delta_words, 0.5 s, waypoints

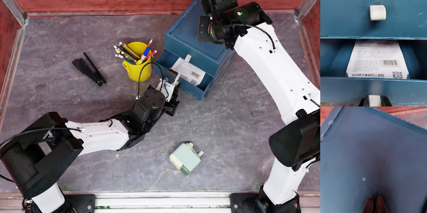R 150 586 480, 8 80 59, 99 0 -14, 3. L 40 708 371, 50 34 80, 84 2 -54, 15. Camera 822, -1 92 39, 100 1 0

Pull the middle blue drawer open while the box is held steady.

R down 10 near 2 tipnear 2 tipright 1 close 1 L left 47 up 2 near 66 cw 3 close 5
